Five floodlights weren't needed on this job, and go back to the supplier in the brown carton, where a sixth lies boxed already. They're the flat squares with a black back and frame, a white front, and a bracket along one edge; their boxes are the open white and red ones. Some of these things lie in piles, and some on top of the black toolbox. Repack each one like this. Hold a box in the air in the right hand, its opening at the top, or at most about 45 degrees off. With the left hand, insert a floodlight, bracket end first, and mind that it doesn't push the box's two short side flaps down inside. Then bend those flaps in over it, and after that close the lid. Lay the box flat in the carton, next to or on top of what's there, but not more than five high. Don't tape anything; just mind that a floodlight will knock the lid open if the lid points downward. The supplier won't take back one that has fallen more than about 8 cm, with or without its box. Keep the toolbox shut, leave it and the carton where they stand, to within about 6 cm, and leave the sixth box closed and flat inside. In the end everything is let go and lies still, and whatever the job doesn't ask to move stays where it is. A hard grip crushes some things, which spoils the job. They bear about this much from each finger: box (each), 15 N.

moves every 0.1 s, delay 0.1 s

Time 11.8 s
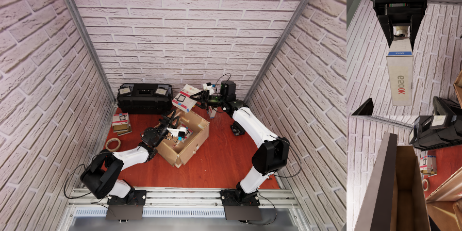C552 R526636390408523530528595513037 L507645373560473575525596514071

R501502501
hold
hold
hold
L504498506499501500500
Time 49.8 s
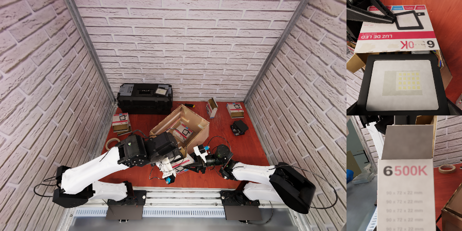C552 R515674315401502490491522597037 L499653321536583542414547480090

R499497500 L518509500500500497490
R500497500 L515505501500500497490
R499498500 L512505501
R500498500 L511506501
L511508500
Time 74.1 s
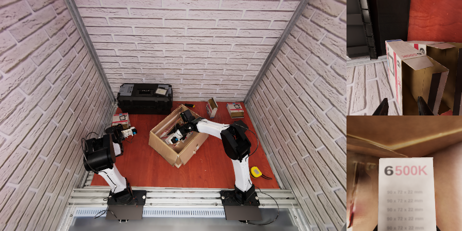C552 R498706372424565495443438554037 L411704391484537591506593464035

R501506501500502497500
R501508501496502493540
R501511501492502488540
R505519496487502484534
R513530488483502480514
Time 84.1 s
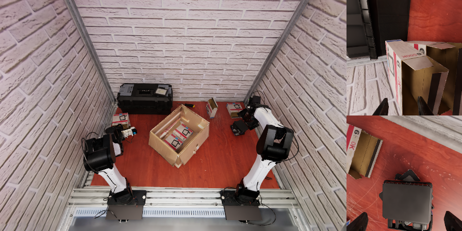C552 R628696397525591532546518413089 L411704391484537591506593464035

R511501504499502494500
R509503502498502495500
R506504500498501497500
R503502500
hold
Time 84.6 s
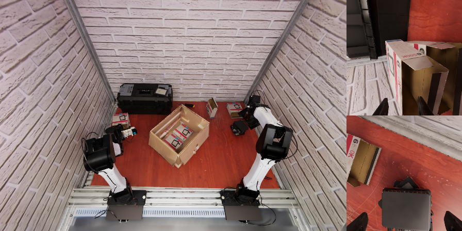C552 R631697398530590531545515412089 L411704391484537591506593464035

hold
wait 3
R499506500
R499511501
R499516501
R498522501
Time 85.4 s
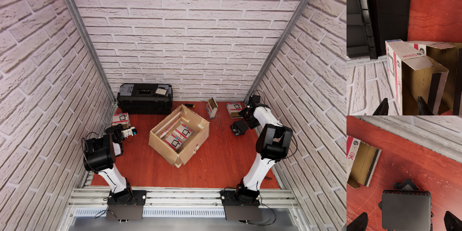C552 R631697399531590532545516412089 L411704391484537591506593464035

R497525499
R497523500499501501500
R497520500
R497514500
R497514499
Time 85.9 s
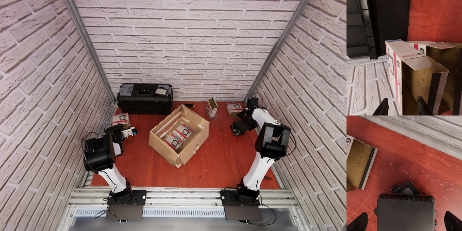C552 R632702400531590531545515412089 L411704391484537591506593464035

R497515499
R497517498
R497518498
R497515497
R498512497
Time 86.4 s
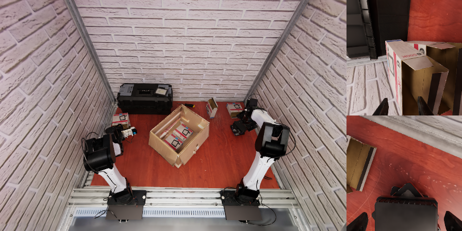C552 R632705400531590531544516412089 L411704391484537591506593464035

R498509497
R497509497
R497509497
R497509496
R498508496
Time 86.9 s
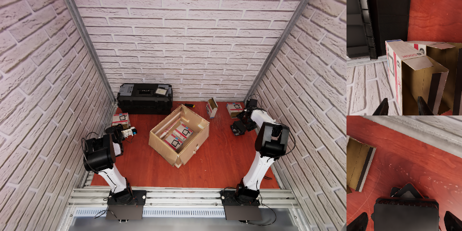C552 R632706400531590531544516412089 L411704391484537591506593464035

R498505498
R499502500
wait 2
R498500502
R497500504
R496500507
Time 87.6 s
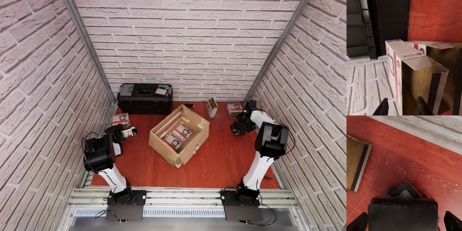C552 R631708399530590530544515411089 L411704391484537591506593464035

R496499509
R498495508
R499495505
R500496503
R500496503
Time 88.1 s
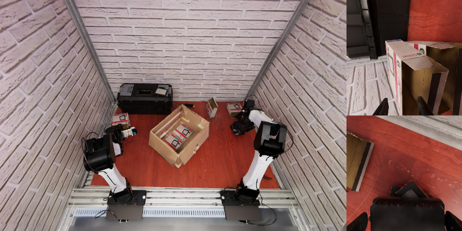C552 R630709401531590530544515411089 L411704391484537591506593464035

R500495503
R500496502
R499496501
R499497501
R499498500
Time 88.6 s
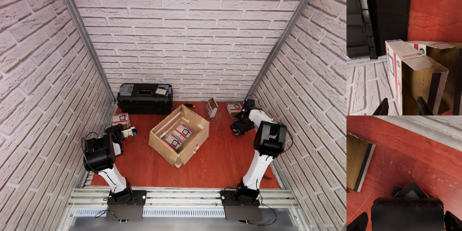C552 R630708401531590530544515411089 L411704391484537591506593464035

R500498500
hold
R500501500498500499500
R499503501495500497500
R500505501493500496500
R500509500491500496500
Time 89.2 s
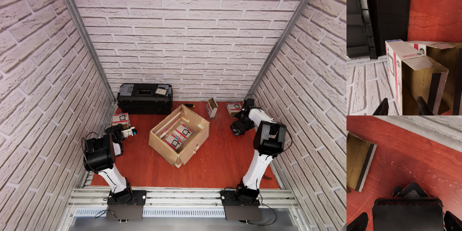C552 R630707403532590529544512411089 L411704391484537591506593464035

R501513496489500496500
R501514494489501495500
R501515493488501495500
R501515491490501497500
R501516490491500498500
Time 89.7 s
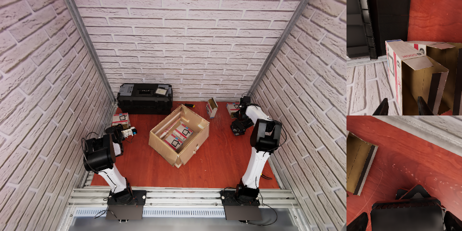C552 R630707405538590522545503411089 L411704391484537591506593464035

R501516488493500500500
R501516488493500500500
R501517488493500500500
R501517488493500500500
R501516488493500500500
R500516488493500500500
R500515490494500500500
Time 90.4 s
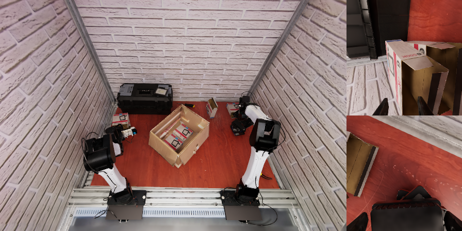C552 R630708405538590522545503411089 L411704391484537591506593464035

R500508492495500501500
R500502495497500501500
R500495498498500500500
R499489500500500500500
R500485497502500502500
R501483493505500504500
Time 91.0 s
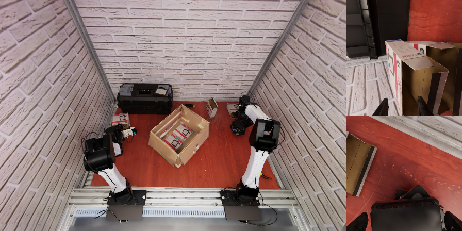C552 R630707404539590520545501411089 L411704391484537591506593464035

R502479491507500505500
R502475488509499507500
R503470490510499507500
R502466494513499507500
R500466502513498505500
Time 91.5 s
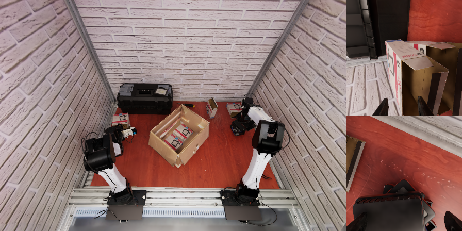C552 R631707398533592520543504410089 L411704391484537591506593464035

R499468507513498503500
R499471512512498501500
R500475511510498501500
R500475510510498500500
R500474510510498500500
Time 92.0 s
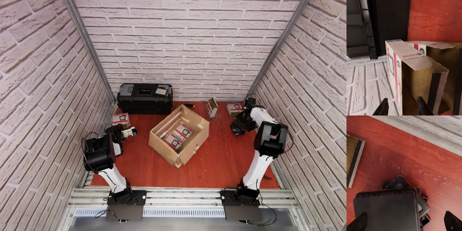C552 R630705397531592523543508410089 L411704391484537591506593464035

R501476509509499500500
R502482507507500500500
R502492504503500500500
R501500502
hold
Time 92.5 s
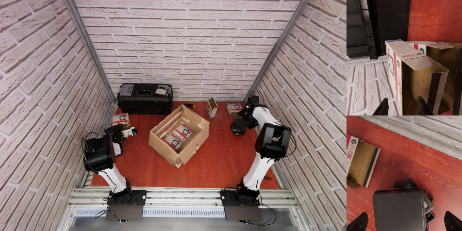C552 R631698399531590530544515411089 L411704391484537591506593464035

hold
hold
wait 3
R500502500
R500503499
R499504499
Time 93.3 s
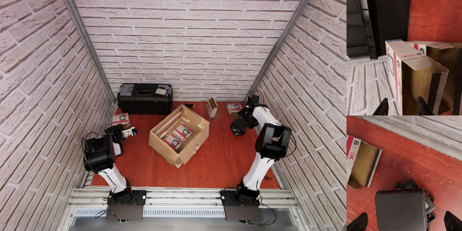C552 R631698400531590531544516412089 L411704391484537591506593464035

R500504499
R500504499
R499504499
R499502498
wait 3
R499506502500498500500
R498512505500496500500
R498516506500495500500
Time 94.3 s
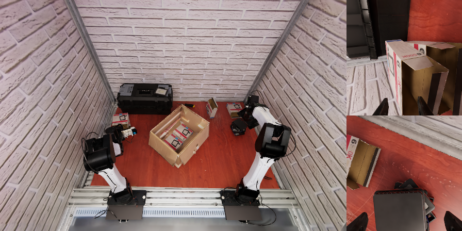C552 R631699400531590530545514412089 L411704391484537591506593464035

R497519507501494500500
R496519506501494501500
R496513506501496501500
R497511507501496501500
R497510507501496501500
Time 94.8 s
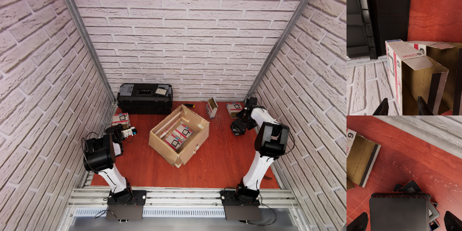C552 R631703401530590531549514414089 L411704391484537592506593464035

R497511507502496501500
R496512507502495501500
R496511505501496501500
R497509504501497501500
R497507503
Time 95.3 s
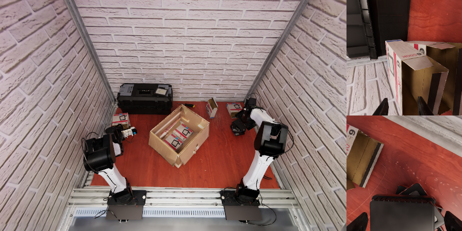C552 R630706402528590532552514416089 L411704391484537592506593464035

R498505502
R497505502
R497506501
R497505501
R499503500
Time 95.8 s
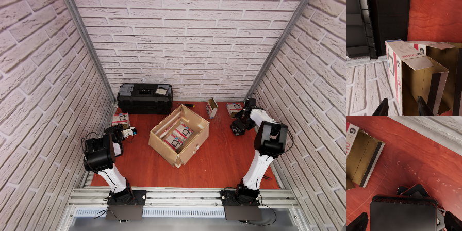C552 R630707403527590533553515416089 L411704391484537592506593464035

R500501501
hold
R498501502
R497501504
R496501506
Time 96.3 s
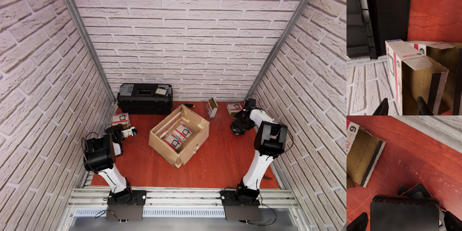C552 R630708403527590533553515416089 L411704391484537592506593464035

R496498508
R497495507
R498495505
R499495503
R500495503
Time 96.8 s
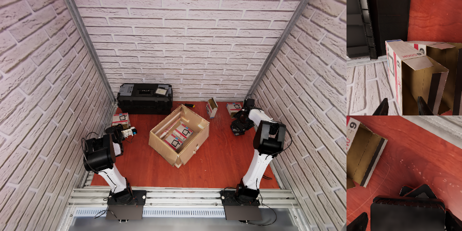C552 R629709404527590533554515417089 L411704391484537592506593464035

R500495503
R500495502
R500495502
R500495501
R500496501
R501498500
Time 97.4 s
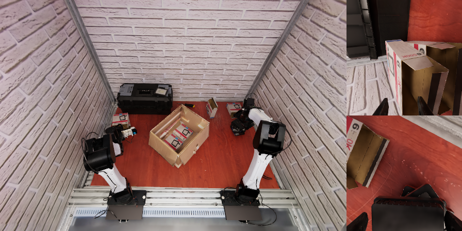C552 R628708405527590534553515417089 L411704391484537592506593464035

hold
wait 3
R501501500498500498500
R500503500495500496500
R500506501493500495500
R499510499491500495500
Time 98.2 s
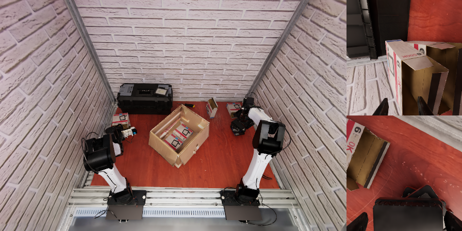C552 R629707406530590532553512416089 L411704391484537592506593464035

R500513496490500495500
R500513495489500495500
R500515493489500496500
R500515492491500497500
R500515490492500499500
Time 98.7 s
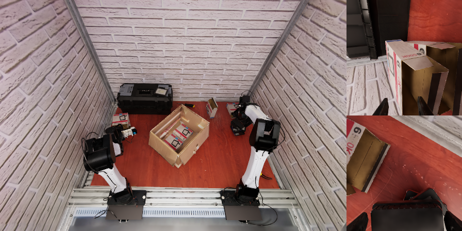C552 R629708408536590526554503416089 L411704391484537592506593464035

R500515489493500500500
R500515489493500500500
R500515489493500500500
R500515489493500500500
R500515489493500501500
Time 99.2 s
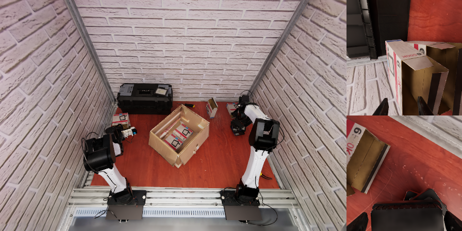C552 R629708408537589526554502416089 L411704391484537592506593464035

R500514491494500501500
R499512490494500501500
R498510489494500501500
R498509489494500501500
R499509489494500501500
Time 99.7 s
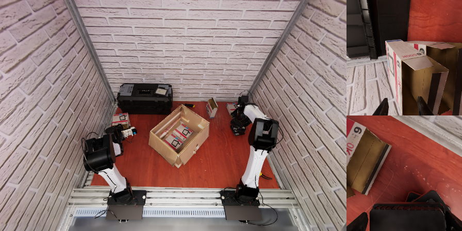C552 R629709409537589526553502415089 L411704391484537592506593464035

R499504492496500501500
R499498495497500500500
R499493498498500500500
R500489500500500500500
R502484497503500502500
R502480495506500504500
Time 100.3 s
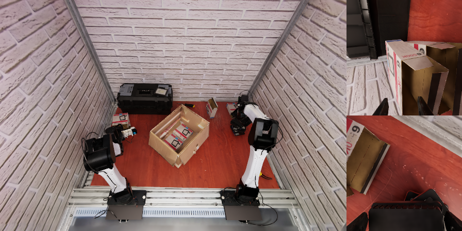C552 R629709408537590524553501415089 L411704391484537592506593464035

R502475492508499506500
R503470489509499507500
R503466490511499508500
R503464494512499508500
R500465503513498506500
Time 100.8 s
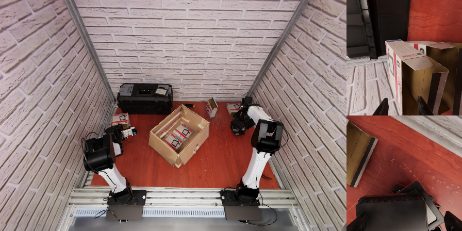C552 R630707400530593522552503414089 L411704391484537592506593464035

R499465511514498503500
R498465516515498501500
R499464518515498501500
R499464518515498500500
R500464518515498500500
